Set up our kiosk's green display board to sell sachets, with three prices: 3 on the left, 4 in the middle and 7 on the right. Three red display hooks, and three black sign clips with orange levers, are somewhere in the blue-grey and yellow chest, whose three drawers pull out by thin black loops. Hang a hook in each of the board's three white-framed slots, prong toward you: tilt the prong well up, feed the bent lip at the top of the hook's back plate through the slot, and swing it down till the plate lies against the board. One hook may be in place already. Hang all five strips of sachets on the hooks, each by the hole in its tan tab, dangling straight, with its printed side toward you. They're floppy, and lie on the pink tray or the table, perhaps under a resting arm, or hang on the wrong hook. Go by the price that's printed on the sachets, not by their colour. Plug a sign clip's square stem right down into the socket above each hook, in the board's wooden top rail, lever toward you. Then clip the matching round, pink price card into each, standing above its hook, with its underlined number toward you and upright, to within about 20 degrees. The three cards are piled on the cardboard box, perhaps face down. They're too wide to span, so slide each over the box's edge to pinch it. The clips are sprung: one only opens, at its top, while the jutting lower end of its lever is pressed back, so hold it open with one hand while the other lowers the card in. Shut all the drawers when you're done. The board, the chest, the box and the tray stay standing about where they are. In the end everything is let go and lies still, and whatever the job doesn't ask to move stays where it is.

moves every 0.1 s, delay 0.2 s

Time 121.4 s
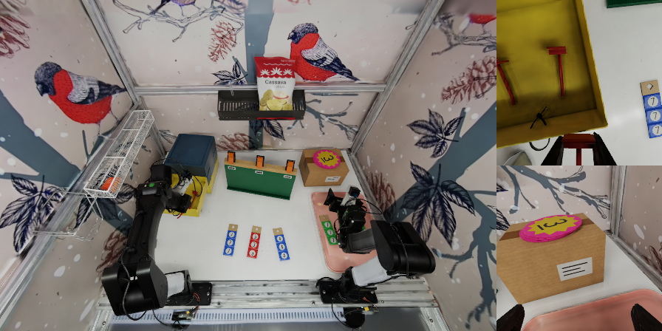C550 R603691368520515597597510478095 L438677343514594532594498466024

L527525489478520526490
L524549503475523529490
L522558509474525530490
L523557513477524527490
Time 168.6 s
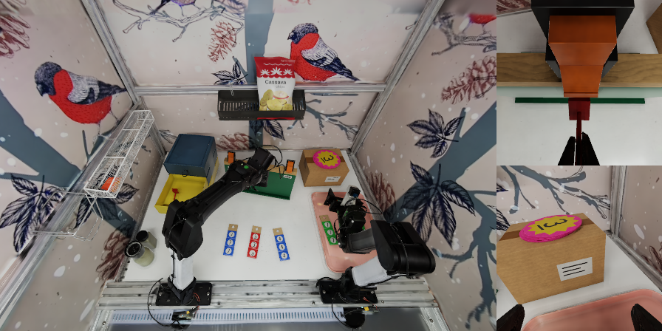C550 R603691368520515597597510478095 L508674376513581558598499480005

L501498506
L501499505
L500499503
L500499503
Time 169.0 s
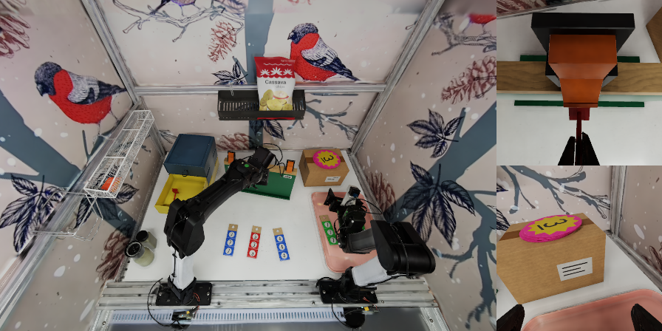C550 R603691368520515597597510478095 L508673377513580558598499480005

L500500503
L500500503
L500499503
L501499503
L500500503
L500500502
hold
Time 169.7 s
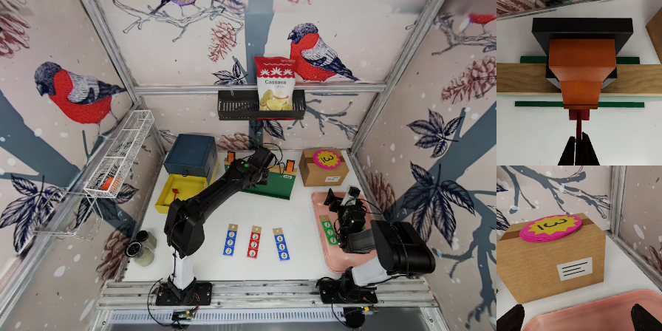C550 R603691368520515597597510478095 L509673377513580559598499480005

hold
L501501501503500500496
L503501501505500500496
L502504501507500499496
L501504498507500499496
L500503495508500499496
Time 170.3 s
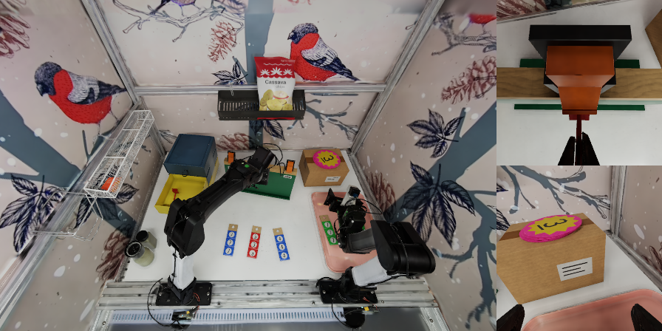C550 R603691368520515597597510478095 L509674379513578561598500480005

L501504494507500498496
L500505493507500498496
L500506492507501499496
L500508491510501498496
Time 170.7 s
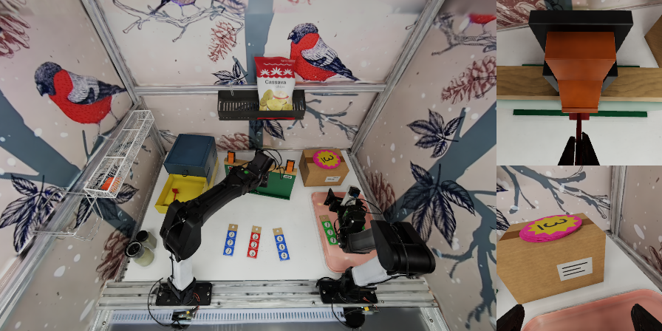C550 R603691368520515597597510478095 L509675378513574566598500480005

L500509490514501498496
L499511490517501497496
L499512491519500497496
L498512493521500497496
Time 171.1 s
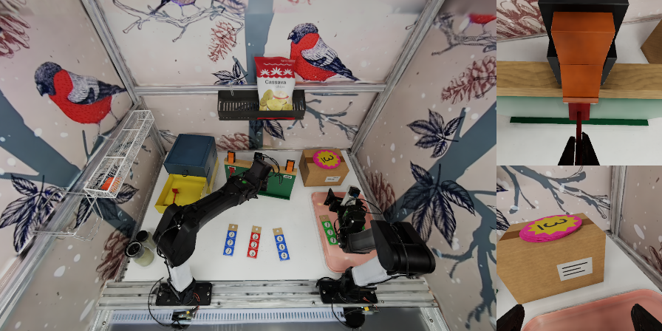C550 R603691368520515597597510478095 L509676377516564576598499481005

L498512494522500497496
L498512495523501497496
L500511495524501497496
L501510497523501497496
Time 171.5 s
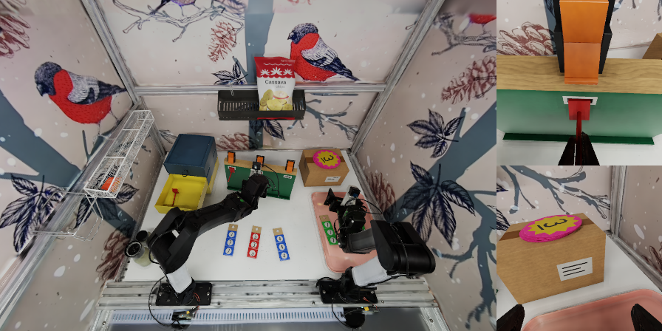C550 R603691368520515597597510478095 L509679377518543589598498481005

L500509499523500497496
L501506499516501498496
L501503498509501500496
L501502498504501501496
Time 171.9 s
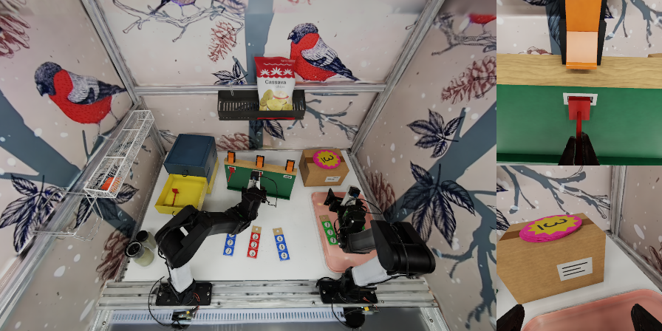C550 R603691368520515597597510478095 L509682376519520596598498481005

L501501498
L501501498
L501501498
L501501498
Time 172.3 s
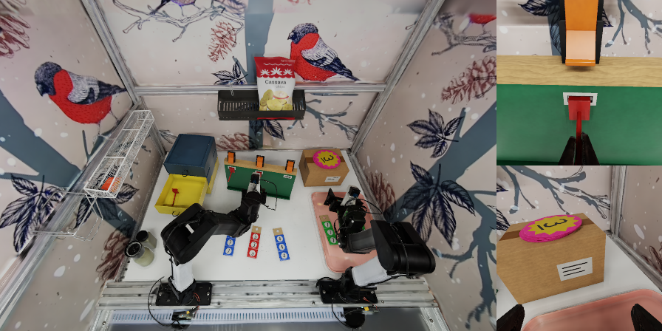C550 R603691368520515597597510478095 L509682376519515597598500481005

L501501498
L501501498500502500530
L501501498500502500530
L501502497500502500522
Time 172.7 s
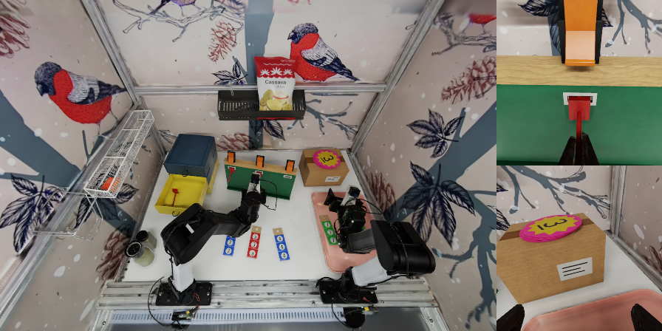C550 R603691368520515597597510478095 L509682376519514597598500481008

L502503497
L502504496
L502504496
L496503485498500501500
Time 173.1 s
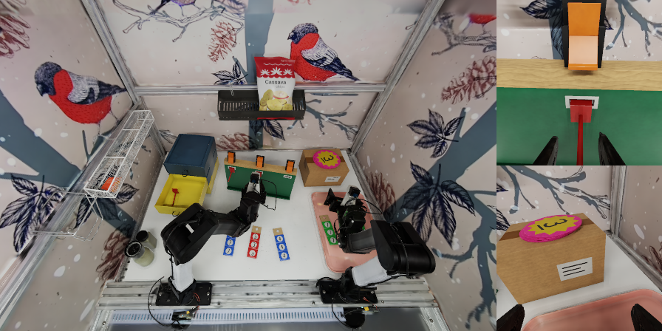C550 R603691368520515597597510478095 L508682377519513597598499481034

L490502474497497502500
L483504463493498504500
L481498457492499504500
L459501463486496505500
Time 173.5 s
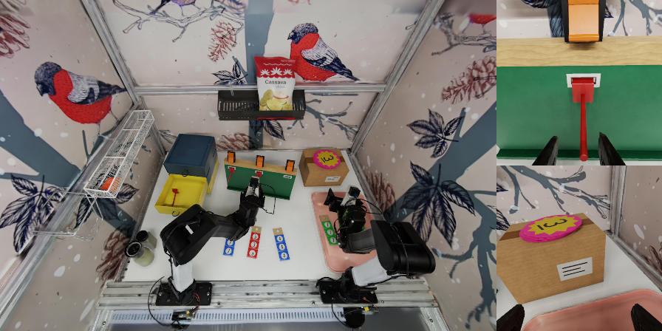C550 R603691368520515597597510478095 L507687372519518596598503480034

L439510470480494507500
L425513474476492508500
L419514475475492507500
L424512474476495506505
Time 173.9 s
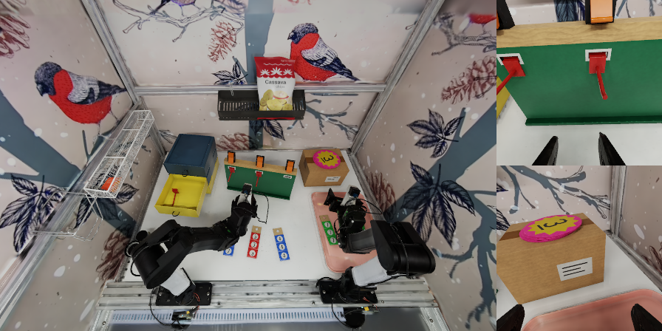C550 R603691368520515597597510478095 L495685361517530594598506481034

L429512473477497505505
L433508480478498504500
L436504486480500504500
L436500495482499504500
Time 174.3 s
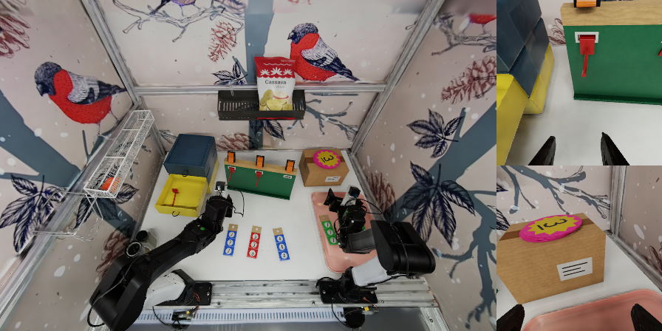C550 R603691368520515597597510478095 L469683357506545589599505490038

L437490504485499503500
L435485508487497503500
L432485510487496504500
L432485515490493504500
